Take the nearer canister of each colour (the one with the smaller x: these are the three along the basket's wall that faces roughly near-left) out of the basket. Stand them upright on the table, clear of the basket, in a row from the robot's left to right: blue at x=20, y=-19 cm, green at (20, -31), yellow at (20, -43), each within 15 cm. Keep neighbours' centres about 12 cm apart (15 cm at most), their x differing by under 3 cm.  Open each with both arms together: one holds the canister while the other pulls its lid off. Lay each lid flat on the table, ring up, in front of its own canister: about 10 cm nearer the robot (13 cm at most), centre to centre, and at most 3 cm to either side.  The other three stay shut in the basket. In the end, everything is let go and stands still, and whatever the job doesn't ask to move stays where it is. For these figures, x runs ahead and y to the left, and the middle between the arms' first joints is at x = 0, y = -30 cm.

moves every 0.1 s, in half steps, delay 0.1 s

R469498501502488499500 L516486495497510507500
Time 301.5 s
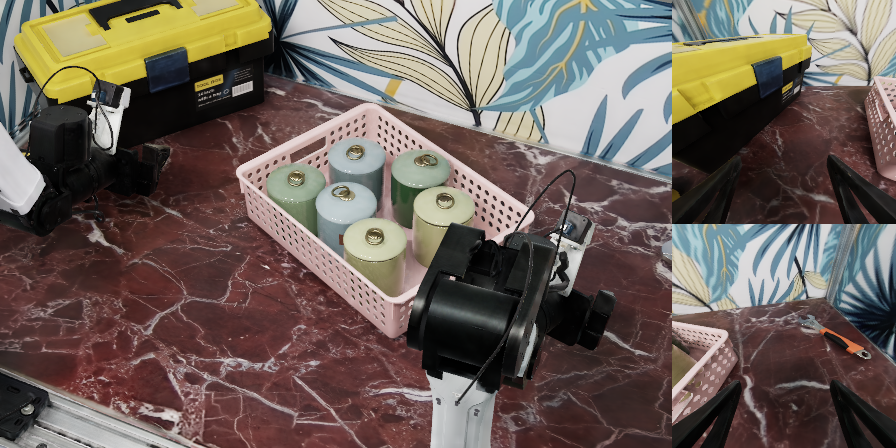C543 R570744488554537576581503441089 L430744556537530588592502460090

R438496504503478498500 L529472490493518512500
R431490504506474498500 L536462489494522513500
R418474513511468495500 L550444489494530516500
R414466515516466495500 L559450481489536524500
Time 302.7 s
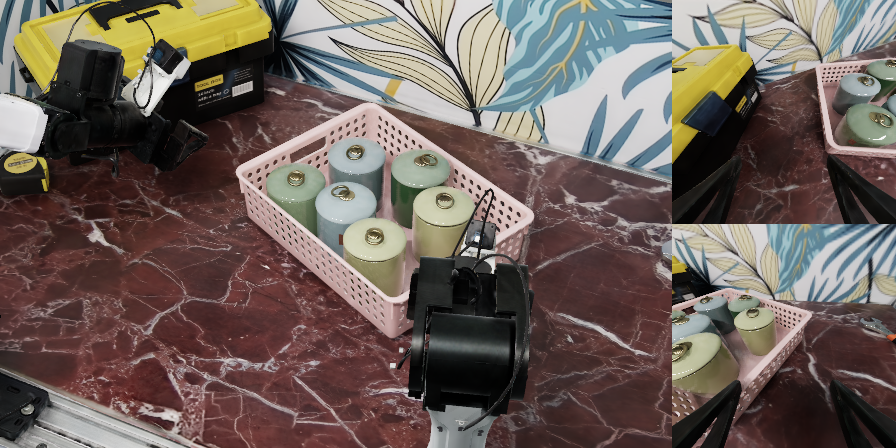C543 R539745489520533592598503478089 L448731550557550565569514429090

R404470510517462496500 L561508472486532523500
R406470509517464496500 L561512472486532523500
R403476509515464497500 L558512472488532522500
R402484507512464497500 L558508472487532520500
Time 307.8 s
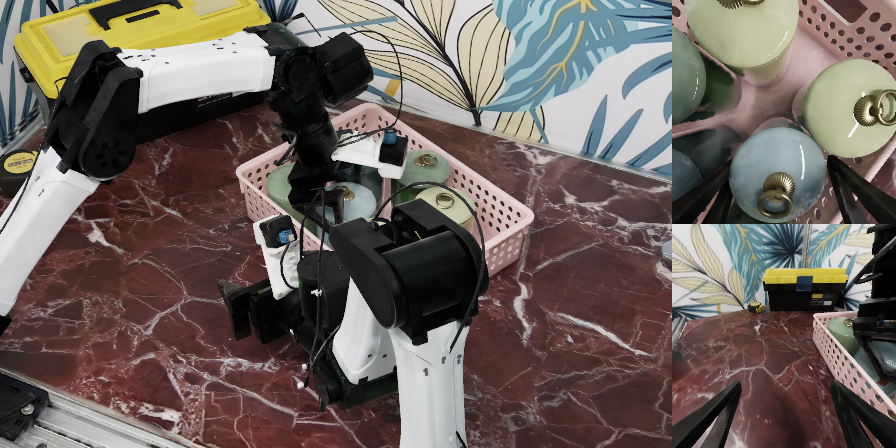C543 R474743492448521583585501553089 L501751524534593485474494404090

L508484512508496490500
L509478511508496490500
L505478508506496491500
L503484508507496493500
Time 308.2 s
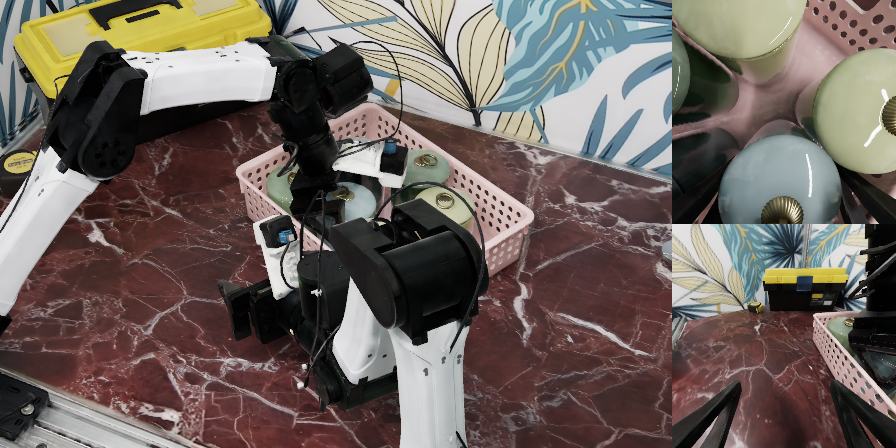C543 R474743492448521583585501553089 L502755524535593486475495403090

L502486506506496494500
L499484506505496497500
L498486504
L497490502
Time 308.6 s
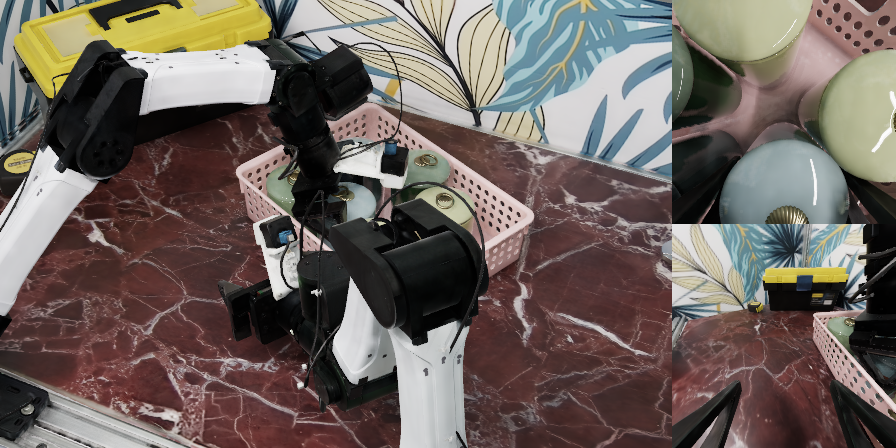C543 R474744492448521583585501553089 L503756525537592487475496403090

L497490502
L495490503
L495488503
L494488502
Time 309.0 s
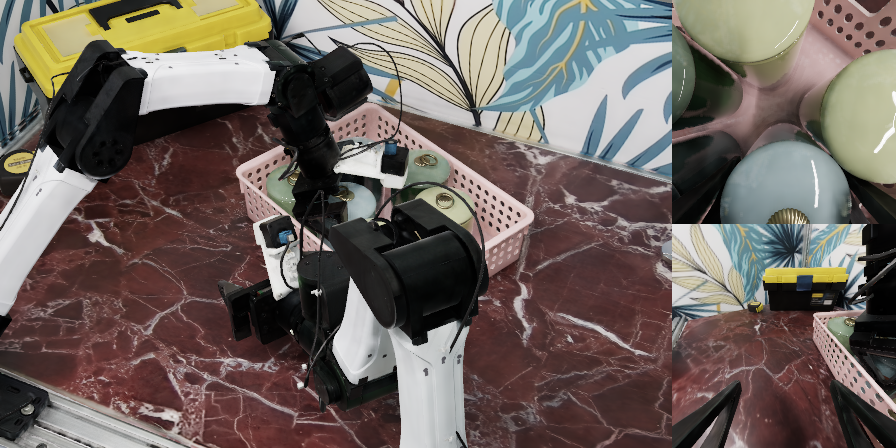C543 R474744492448521583585501553089 L503756525537592487475497403090

L494488502
L494488502
L494488502503498501460
L494490502503498501460
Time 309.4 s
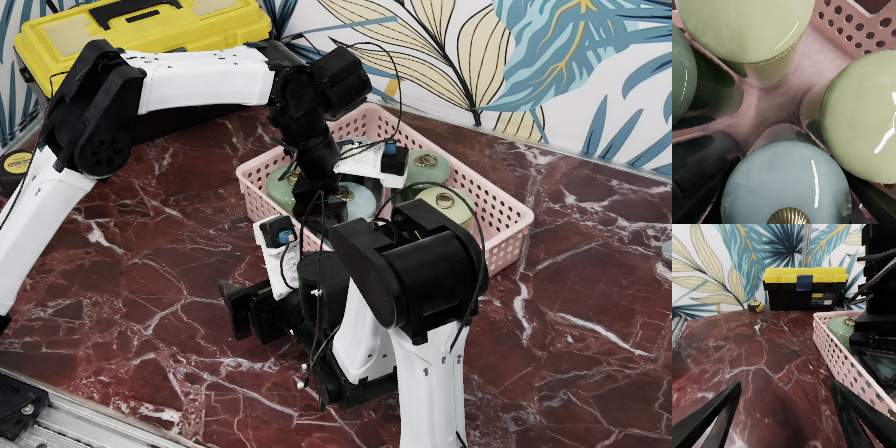C543 R474744492448521583585501553089 L503756525538592488475497403084

L497488502502498499460
L497488502502498499460
L498488504502498499460
L499488503
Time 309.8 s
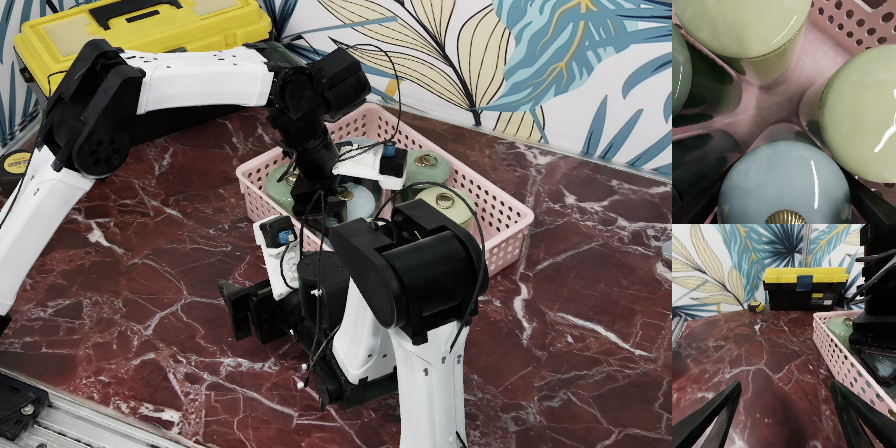C543 R474744492448521583585501553089 L503756525537592489475498403079

L499488503
L501490502
L501490502
L503490501
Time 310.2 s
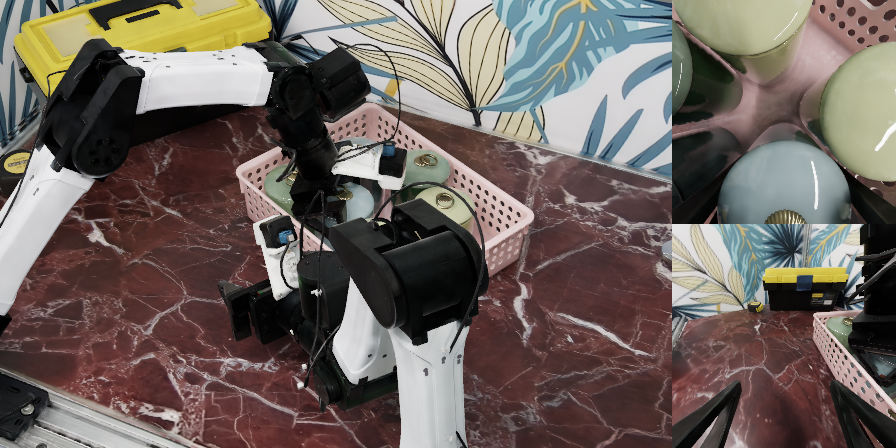C543 R474744492448521583585501553089 L502756525537592489476498403079

L503492501
L504492502
L506494501
L506494501
L506494501
L504494502
L504494502
L506494501
L506496501
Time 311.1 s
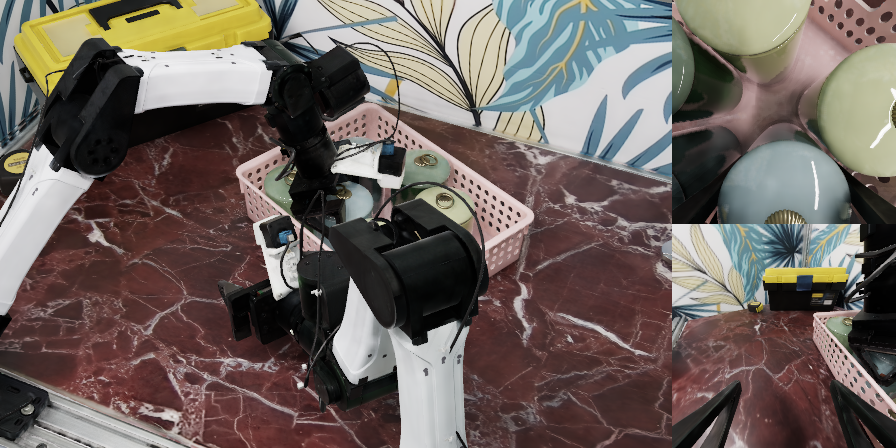C543 R474744492448521583585501553089 L502755525537592489476498403079

L506496501
L504498502
L506498501
L506498501
L506498501
L504498502
L504498502
L503498501
L504498499
L504498499
L508470505
L509442511
L509418511
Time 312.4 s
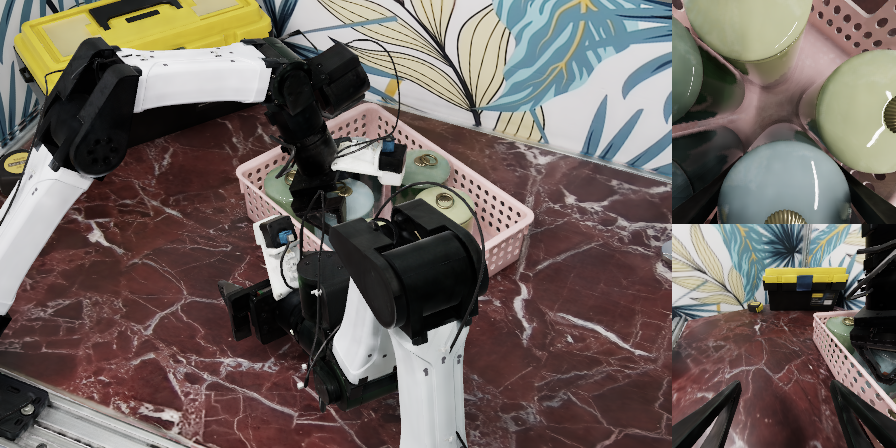C543 R474744492448521583585501553089 L503750526539592491476500403079

L502422503498502501490
L489452490493502507490
L477476484490502511490
L476484482490500511490
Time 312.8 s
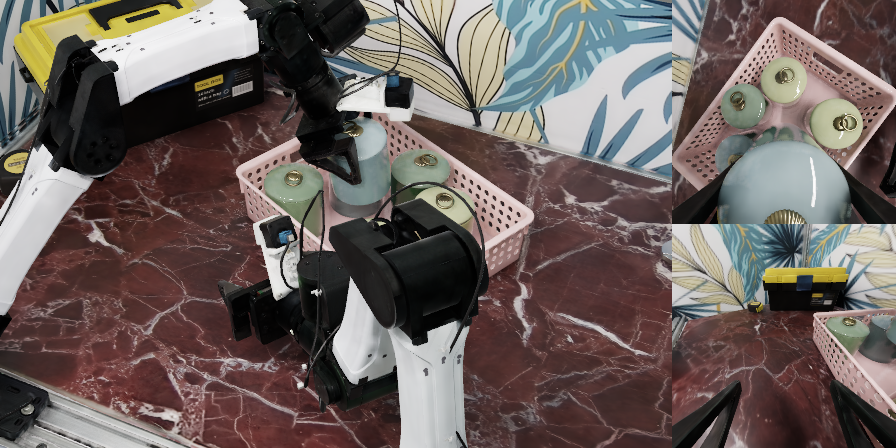C543 R474744492448521583585501553089 L507728527548588495476508403079

L480480487494500509490
L464476478492500510490
L450474471492500513490
L448494472491500515490
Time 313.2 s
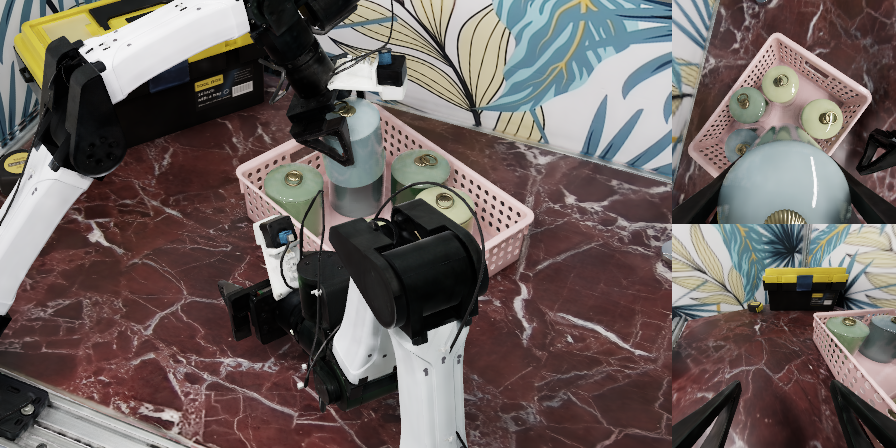C543 R474744492448521583585501553089 L504722526547588495476507403079

L434500464491500515490
L423506459491498515490
L413512454492498517490
L443508475497498509490
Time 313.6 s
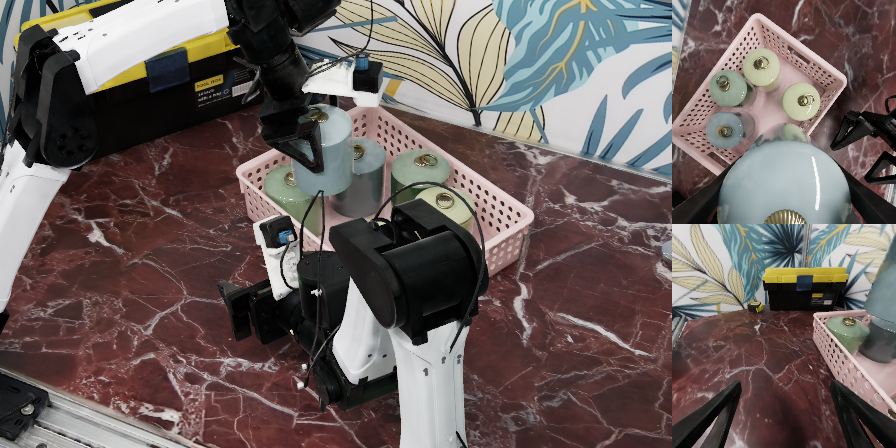C543 R474744492448521583585501553089 L493720519540591490476500403079

L447510482
L444516480
L425524470
L443514478
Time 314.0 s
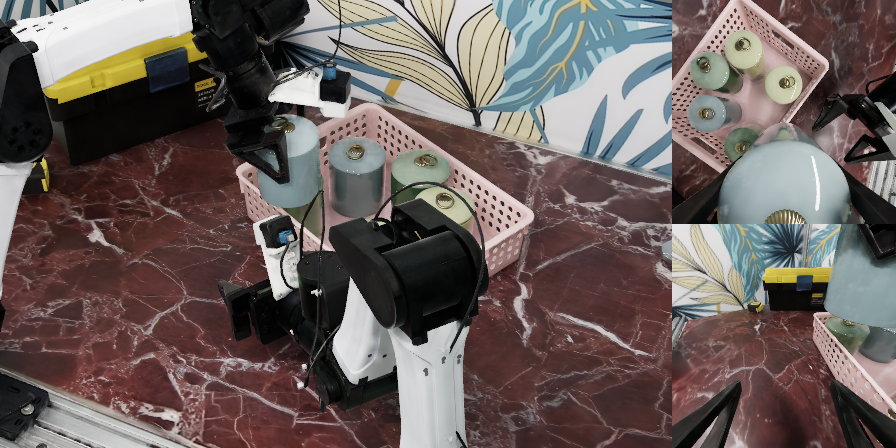C543 R474744492448521583585501553089 L483719512539592489476498403079

L446508480
L444514480
L427524469
L441522476499498506490
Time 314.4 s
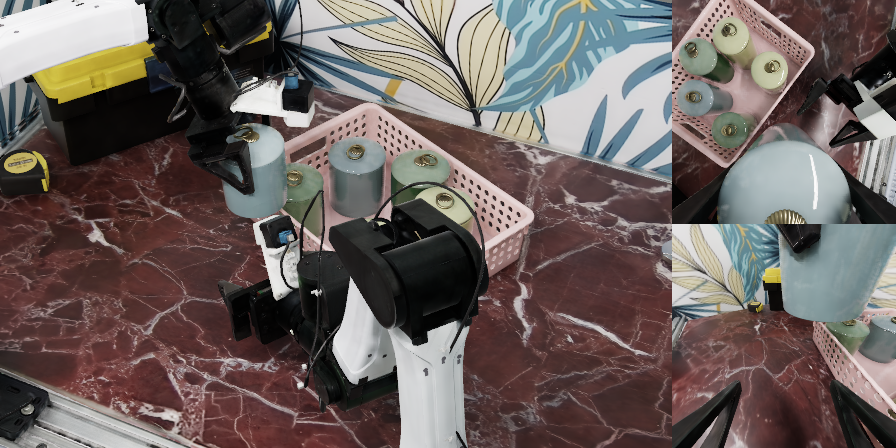C543 R474744492448521583585501553089 L473718507540591490477499403079

L444518477
L440520474
L423528467497498507490
L438524474497500507490
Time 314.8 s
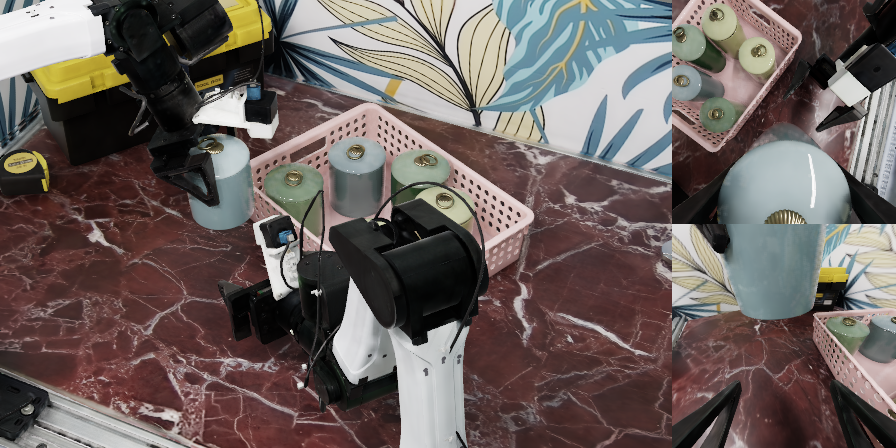C543 R474744492448521583585501553089 L463718501541591491477500403079

L439522473497500507490
L436528468495500508490
L423536459495500510490
L430556462494500509490
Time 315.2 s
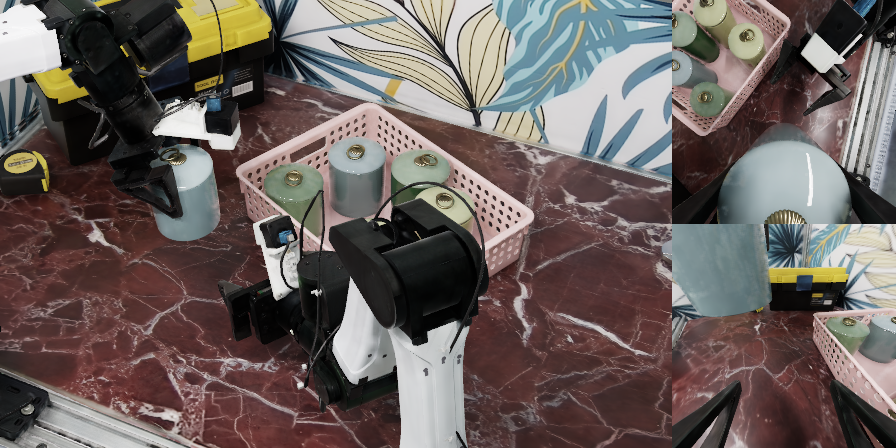C543 R474744492448521583585501553089 L452718496542590493478502402079

L441578469494500509490
L465576482492500510490
L490584499494500509490
L512586514
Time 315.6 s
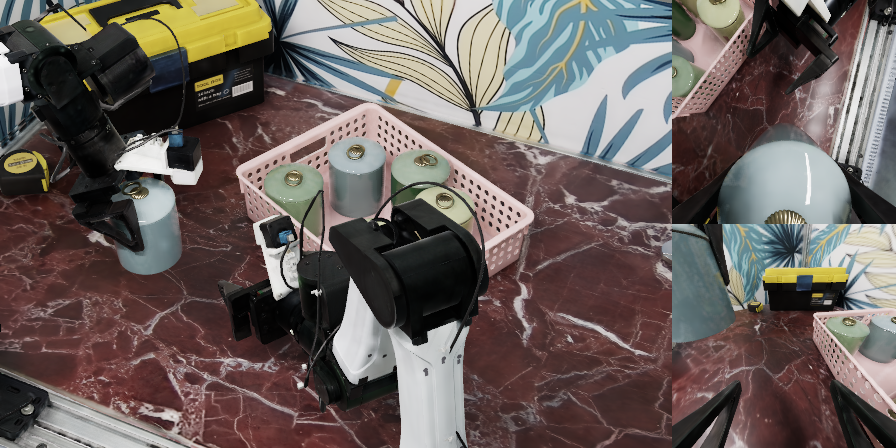C543 R474744492448521583585501553089 L443725491540591491478500402079

L515600516
L513610513
L514612515
L513586513
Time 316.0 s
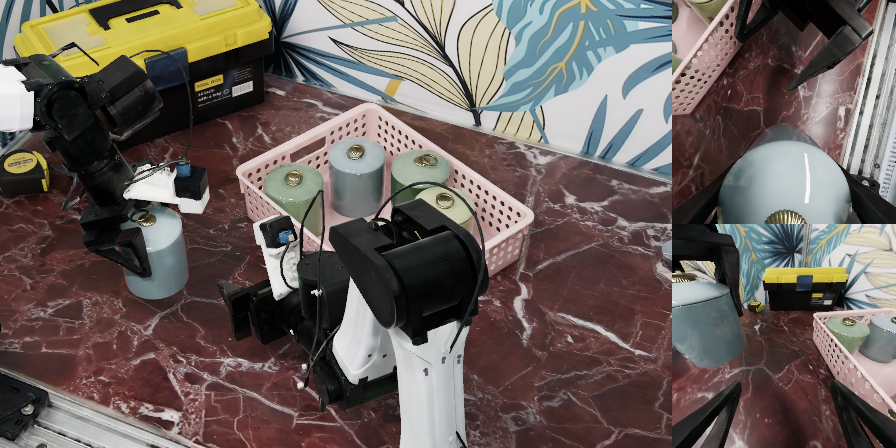C543 R474744492448521583585501553089 L444737491540591491478500402079

L509570511
L505558508
L501560504
L493562500495498508490
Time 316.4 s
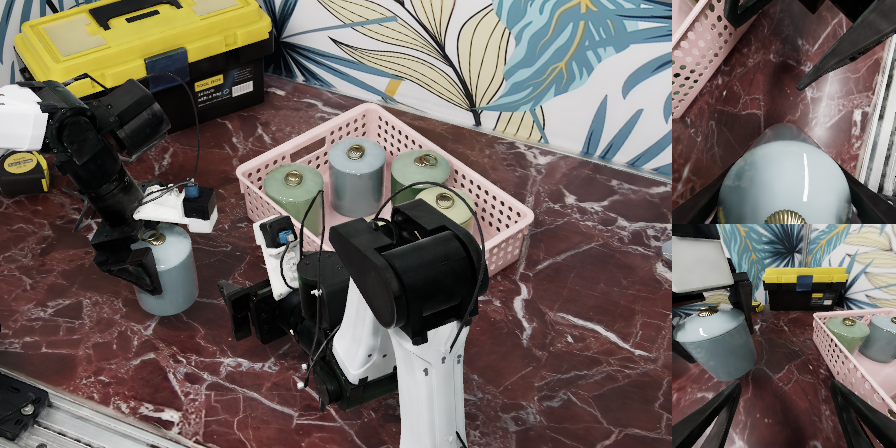C543 R474744492448521583585501553089 L446746492542591492478502402079

L492558498494498509490
L491554497495498508490
L491550497494498509490
L489546498494498509490
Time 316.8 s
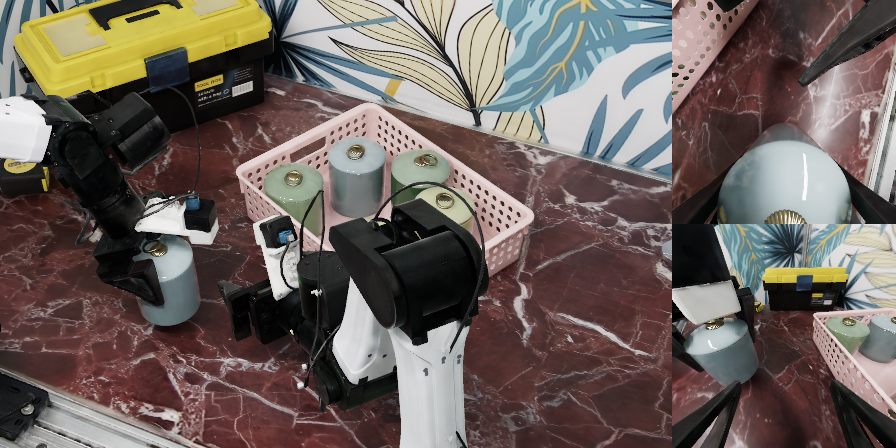C543 R474744492448521583585501553089 L446749492542590493478502402079

L491540497494498509490
L489536498494498509490
L488534496492500510490
L487534494492500510490
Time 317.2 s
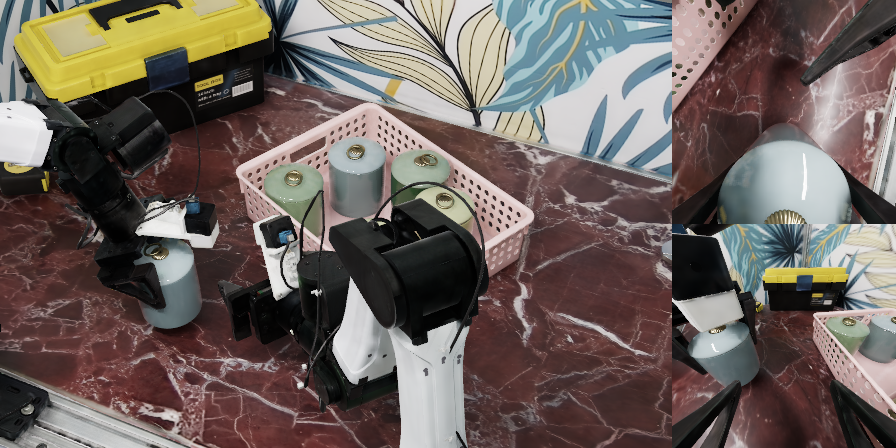C543 R474744492448521583585501553089 L447750493543590493478503402079

L487534494493498512514
L488530493494500509511
L492518495495500508511
L492512495497500507500
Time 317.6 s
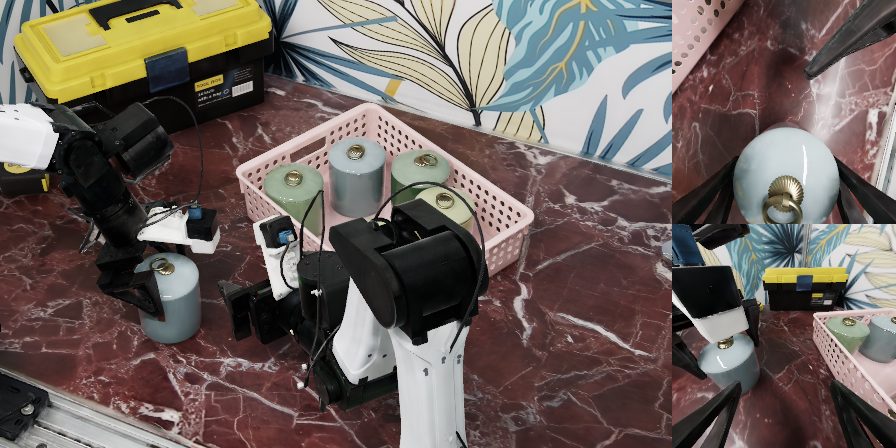C543 R474744492448521583585501553089 L446753493541591492479501402088

L488512493497500507500
L490508495
R481508496500492500500 L488486496496500493500
R462516494500484500500 L489462498494500480500
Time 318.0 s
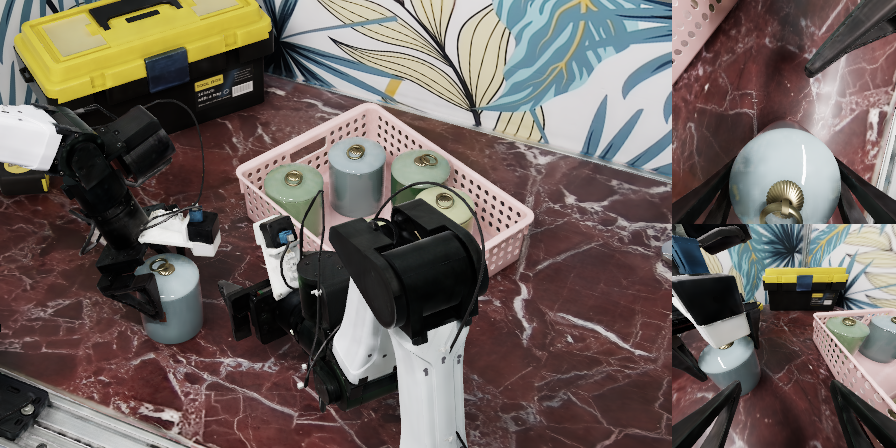C543 R474744492448521583585501553089 L446754492540591491479499402089

R442522488500474500500 L488442496492500469500
R427520483501466502500 L492430491492502462500
R421512482504464502500 L497442488492506469500
R427508483504466502500 L500460486492508477500
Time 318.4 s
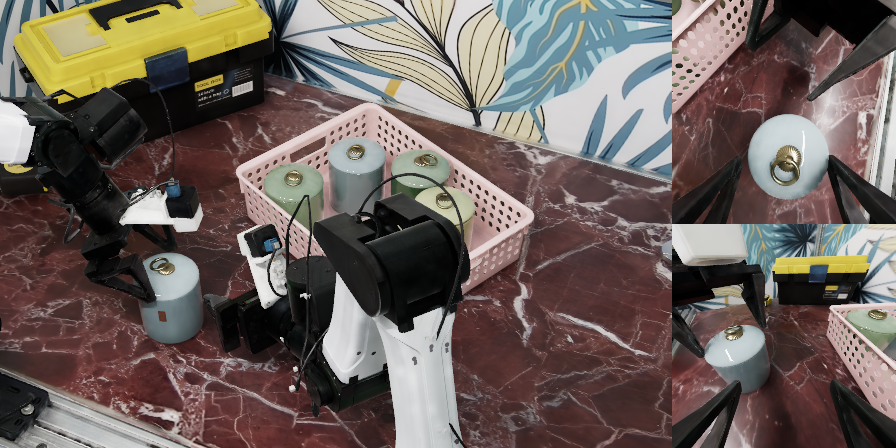C543 R466750492440524576578502562089 L444745494554583491482500402089

R439504483506470501500 L503474483493508486500
R449504483504474502500 L503482486496506491500
R456504484504478502500 L503484491498504494500
R460504483504480502500 L501486494499502496500
